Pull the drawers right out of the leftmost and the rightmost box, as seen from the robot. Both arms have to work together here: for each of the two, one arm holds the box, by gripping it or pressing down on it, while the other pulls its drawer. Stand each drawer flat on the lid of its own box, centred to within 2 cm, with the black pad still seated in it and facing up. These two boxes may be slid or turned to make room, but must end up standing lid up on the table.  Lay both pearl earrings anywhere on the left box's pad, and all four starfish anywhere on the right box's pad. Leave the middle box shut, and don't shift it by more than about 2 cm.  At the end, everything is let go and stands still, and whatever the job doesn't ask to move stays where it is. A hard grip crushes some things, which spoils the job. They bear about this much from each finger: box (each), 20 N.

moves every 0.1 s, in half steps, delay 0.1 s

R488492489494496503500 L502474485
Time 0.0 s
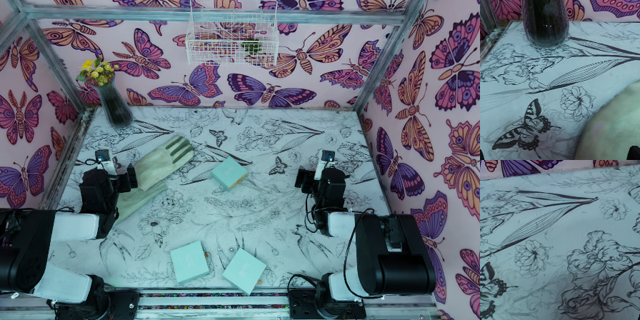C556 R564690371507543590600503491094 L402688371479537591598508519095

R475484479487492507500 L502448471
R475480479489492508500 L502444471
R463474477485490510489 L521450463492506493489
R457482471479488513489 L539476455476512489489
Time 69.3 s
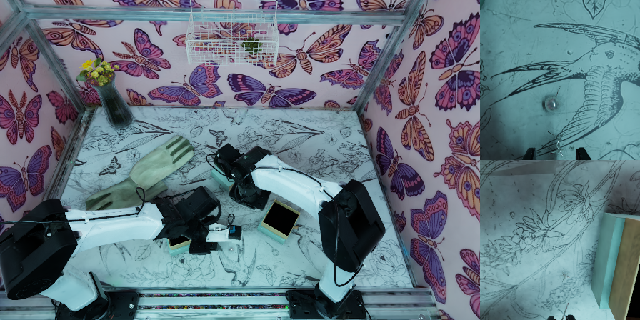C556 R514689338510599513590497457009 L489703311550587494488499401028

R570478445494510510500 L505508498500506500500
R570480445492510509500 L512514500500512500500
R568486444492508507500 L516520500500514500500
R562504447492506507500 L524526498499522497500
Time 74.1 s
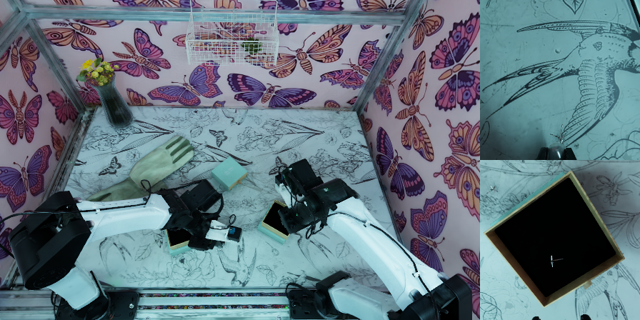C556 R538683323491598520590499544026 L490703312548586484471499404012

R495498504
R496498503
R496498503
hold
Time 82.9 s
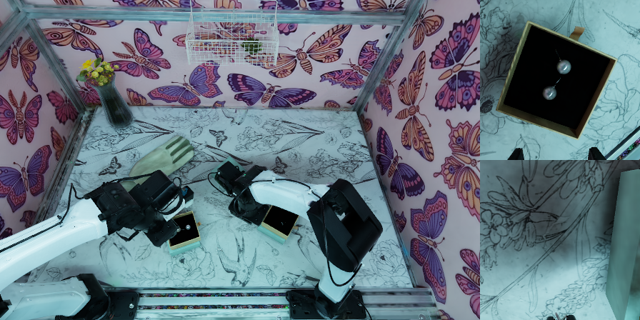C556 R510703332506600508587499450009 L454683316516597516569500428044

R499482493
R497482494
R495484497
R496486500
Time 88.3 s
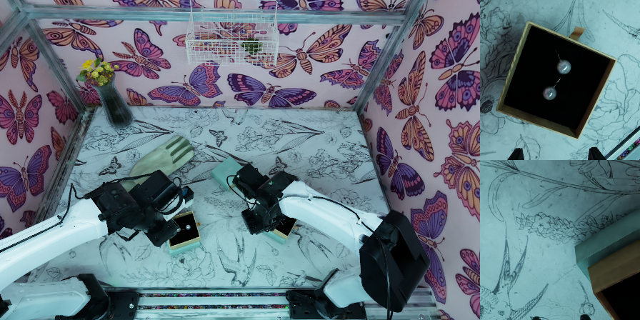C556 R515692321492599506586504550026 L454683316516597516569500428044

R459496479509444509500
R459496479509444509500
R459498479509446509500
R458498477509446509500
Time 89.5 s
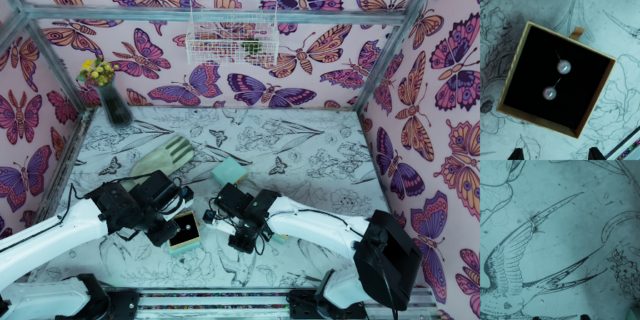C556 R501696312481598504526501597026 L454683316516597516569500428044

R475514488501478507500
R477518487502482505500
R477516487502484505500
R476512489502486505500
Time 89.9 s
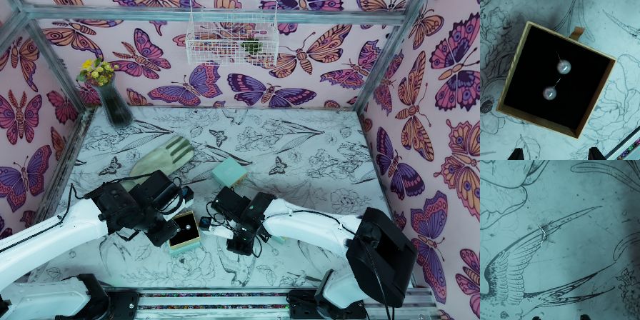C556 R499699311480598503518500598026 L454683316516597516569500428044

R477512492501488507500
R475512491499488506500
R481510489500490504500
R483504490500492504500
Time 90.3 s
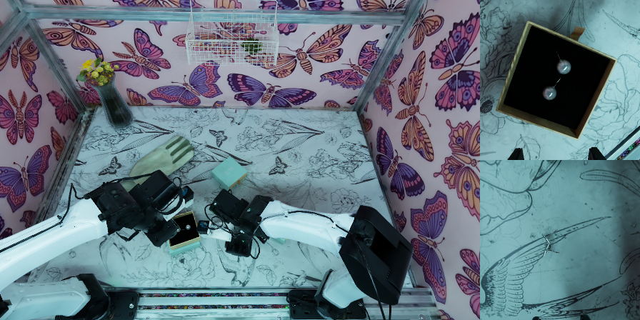C556 R497701311479598503513500599026 L454683316516597516569500428044

R485500489500494504500
R487498490500496504500
R490498490
R490498490
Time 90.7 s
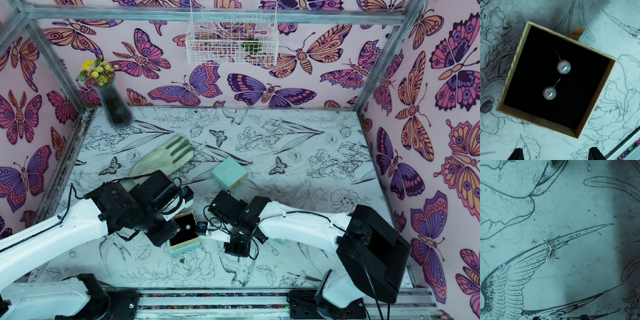C556 R497702311478597503512499599026 L454683316516597516569500428044

R493498492
R494498494
R497498498
hold
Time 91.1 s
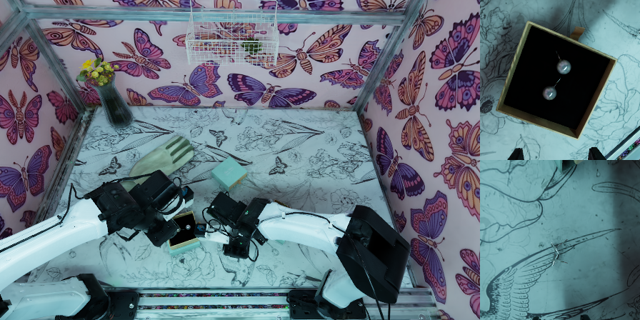C556 R496702310477597503511500599026 L454683316516597516569500428044

hold
hold
R493510501
R488520500
R481536501
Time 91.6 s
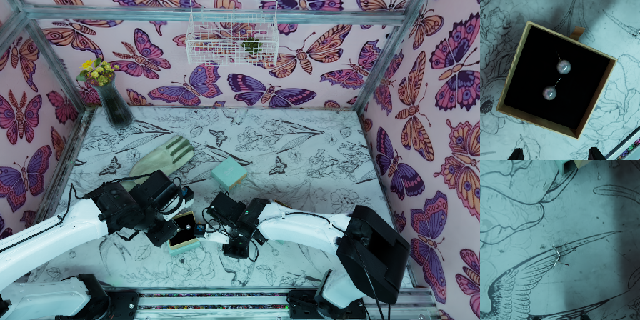C556 R495702310476597503510500599026 L454683316516597516569500428044

R481546501
R482544504
R484534505
R485526506
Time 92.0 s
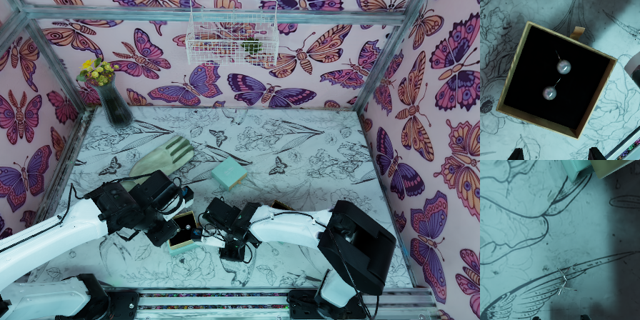C556 R492709310477597501509501600026 L454683316516597516569500428044

R490524506
R494518506
R498512503
R500506504500504500495
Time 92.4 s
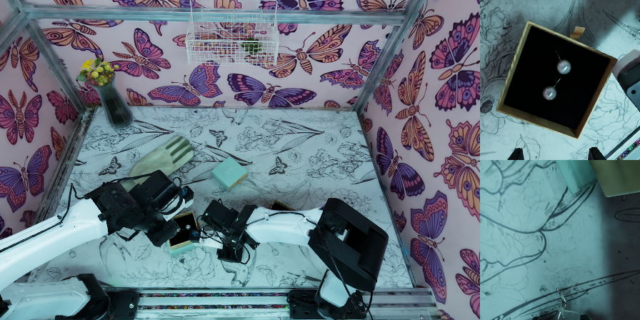C556 R491711310476597502509500600026 L454683316516597516569500428044

R501506503501504498495
R503506502499502497494
R503506502499502497494
R503506502499502497494
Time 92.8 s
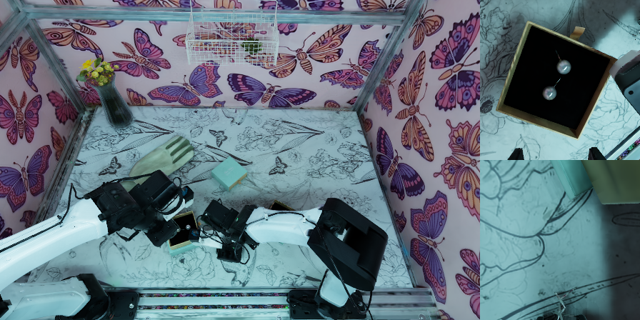C556 R491711310476597502510500600018 L454683316516597516569500428044

R503504502499502497494
R503502504501502498494
R501500503500502500495
R501500503500502500495
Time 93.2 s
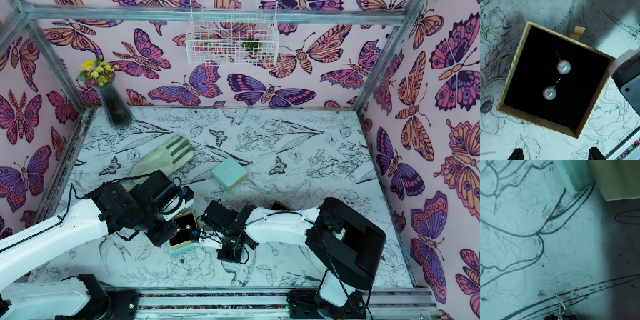C556 R491712310476597502510501599010 L454683316516597516569500428044

R501500503500500500495
R501500503500500500495
hold
hold
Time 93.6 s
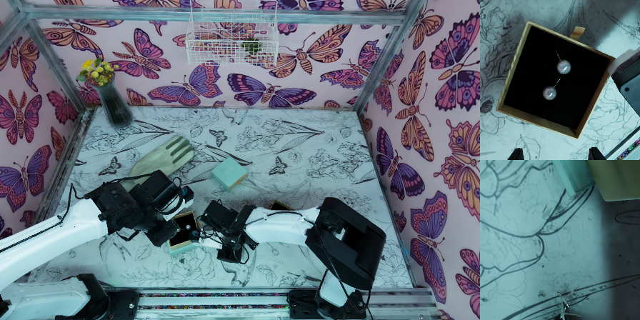C556 R491712310476597502510501599001 L454683316516597516569500428044

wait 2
R504482500
R510464499
R522442498
R528418500
R519430504
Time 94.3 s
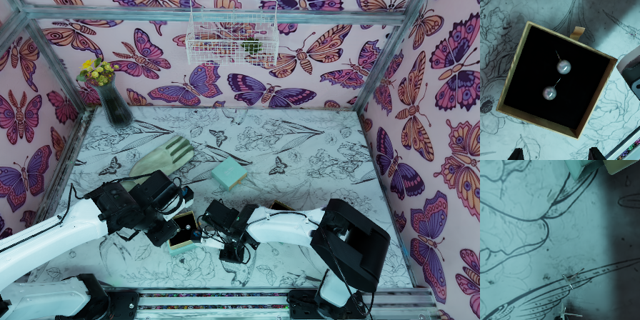C556 R494707309478598501511501599001 L454683316516597516569500428044

R509454500
R506480497
R505488496
R501488498
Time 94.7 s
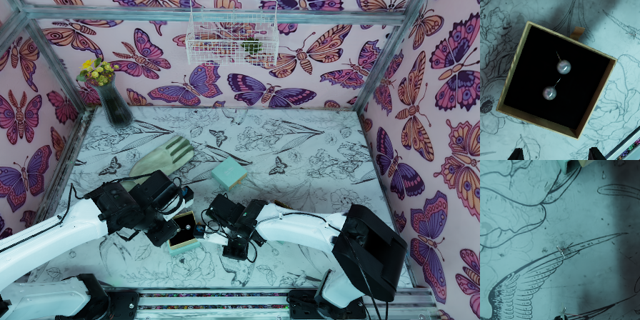C556 R495703309478597502512501599001 L454683316516597516569500428044

R497486501
R495486502
R495486502
R495488502
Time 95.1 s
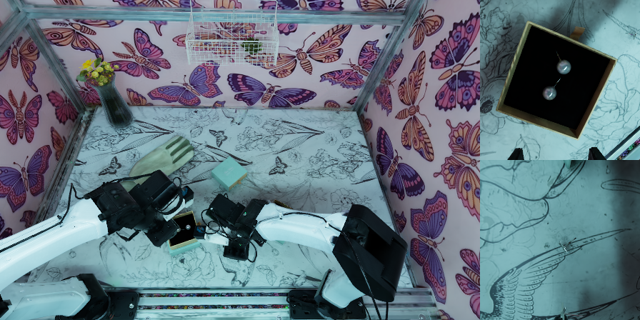C556 R495702309478597501510501599000 L454683316516597516569500428044

R497494501
hold
hold
hold
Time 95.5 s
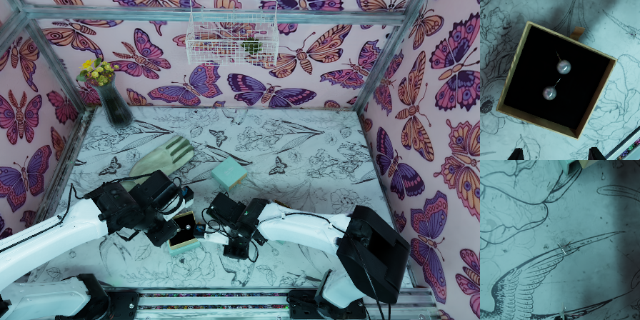C556 R495701310477597502510501599000 L454683316516597516569500428044

hold
R498470499
R498440499
R498444499
R504436497
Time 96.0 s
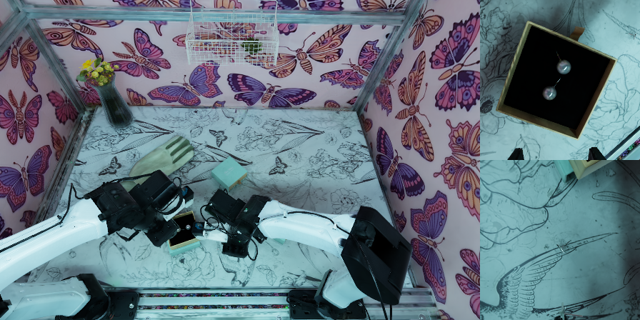C556 R493694311474596503510499599000 L454683316516597516569500428044

R517438491497502494500
R517428491496502491500
R533426502498508492500
R553434511497516489500
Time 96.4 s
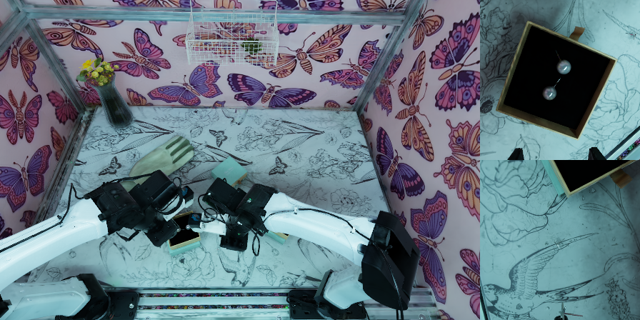C556 R493682311473596504510499599000 L454683316516597516569500428044

R569450516494520485500
R581472523494524483500
R587490528494526483500
R593502531495528481500
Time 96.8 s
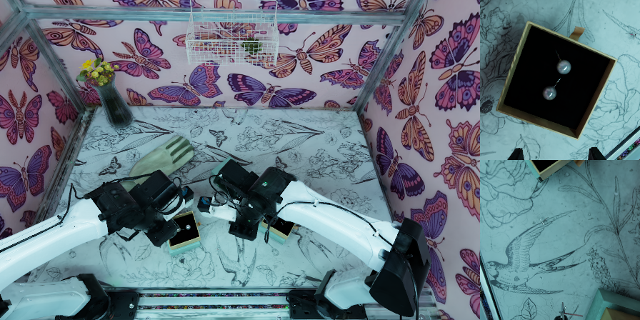C556 R503675316477597505523501597000 L454683316516597516569500428044

R592506533495528481500
R592508533495526484500
R589508534495524484500
R587518533495524484500
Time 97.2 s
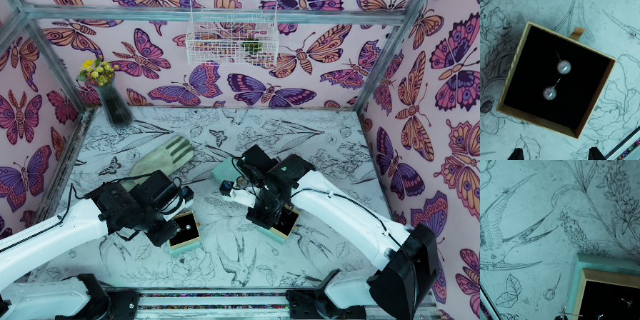C556 R516674324483598506540501592000 L454683316516597516569500428044

R584530531494522483500
R566532521494516485500
R549554511493510487500
R534572505492506489500
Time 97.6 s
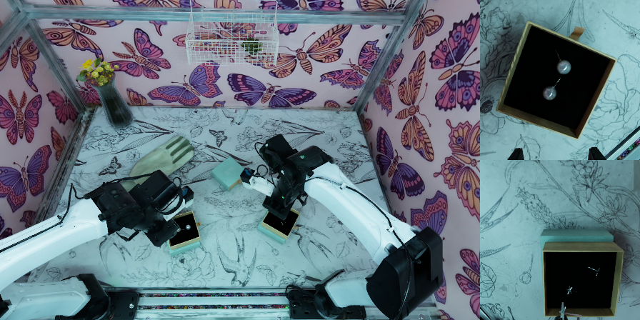C556 R527676329488599506551501586000 L454683316516597516569500428044

R521586503494504490500
R511586509497502494500
R503584511
R500582512
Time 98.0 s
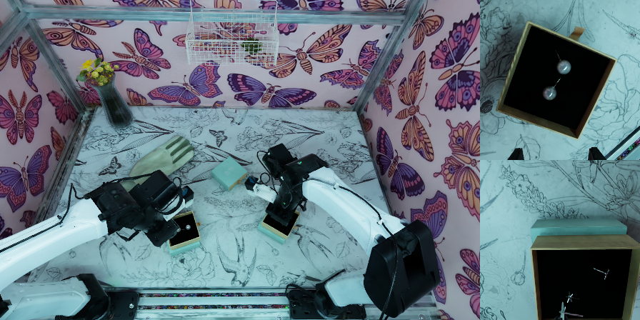C556 R529687328491600502552503586000 L454683316516597516569500428044

R499568511
R500556509
R500536509
R503526504
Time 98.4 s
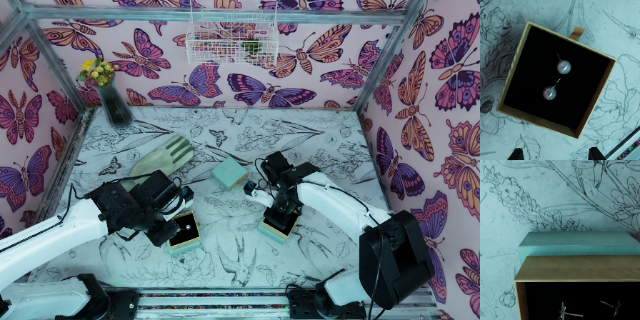C556 R528695330490599504552502586000 L454683316516597516569500428044

R505522498500500496522
R507522495498500495522
R508522493497500494515
R509520491497500494500
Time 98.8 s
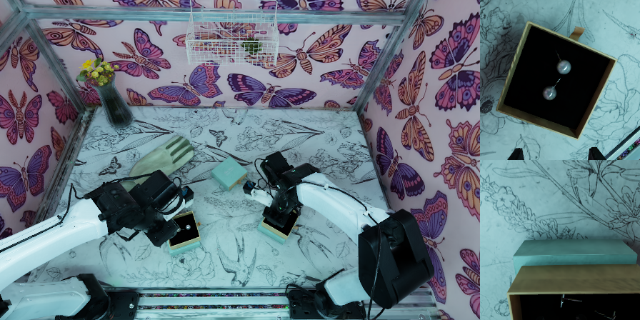C556 R528695330489599505552501586021 L454683316516597516569500428044

R508516493497500494500
R507510495
R506474497 L494500503497502498500
R506442497 L486498508493502496500
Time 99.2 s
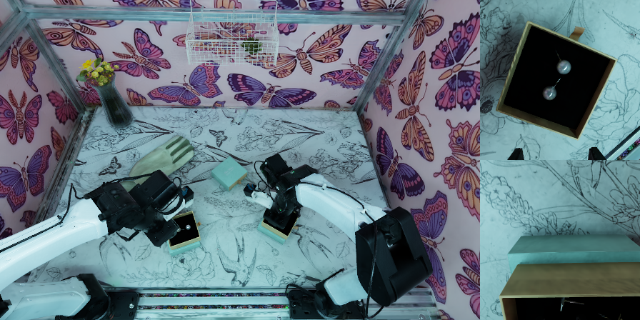C556 R529697330492600504552501586021 L454683316516597516569500428044

R487426490503506499500 L483496509491504495500
R467420481504510500500 L481496510490506494500
R448450462504518500500 L483494506490508494500
R435480448503526499500 L485492506489510491500
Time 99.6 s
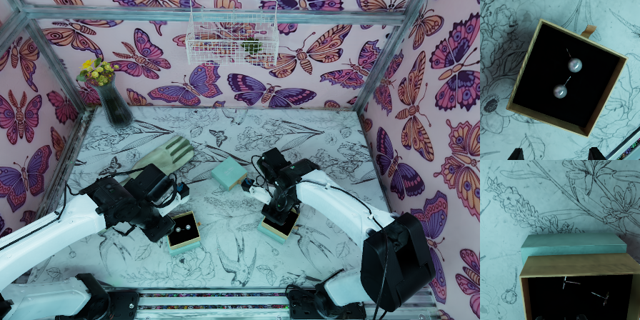C556 R524688329492599507552498585021 L451683319519597513570496428044

R431500447504532500500 L486492504489510491500
R451500465504530500500 L491494500491510492500
R452506471507534504500 L491494500492508493500
R444510473509536505500 L491494500491508491500
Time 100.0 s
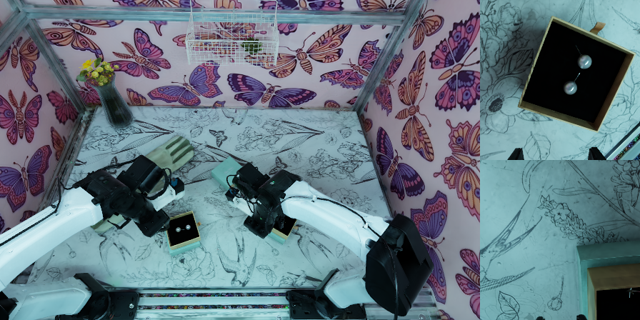C556 R515689321494599508560497580021 L449682320522597509568491427044

R427516463509536508500 L486492504491508491500
R441514474508530507500 L492492502493508492500
R442514477509534509500 L493492501494508490500
R438514476508536511500 L493492501493508487500
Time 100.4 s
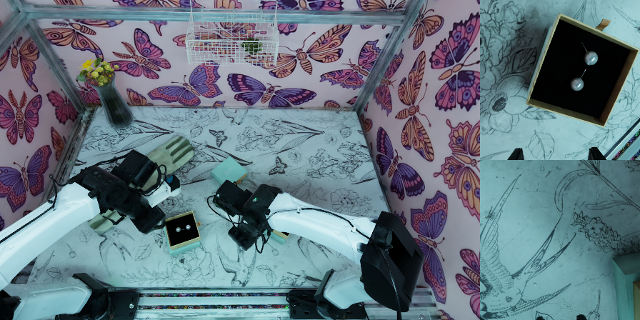C556 R506691315493599512568496573021 L447682321526596506566487426044

R428516469509534512500 L490492501493506487500
R439512475508530511500 L493492501494506490500
R450514488508526511500 L497492498494508490500
R459516500508524511500 L497492498496506491500
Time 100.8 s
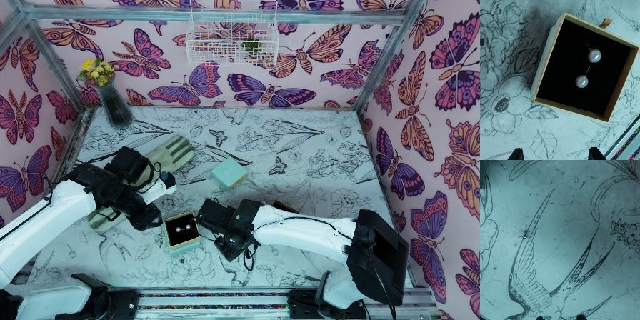C556 R497695309492599515576497565021 L445681323530595504565483426044

R462518502508520511500 L497492498496506491500
R466518499506514510500 L499492497496506491500
R471516498505512507500 L500494496495504493500
R475512500505510507500 L499494497495504493500
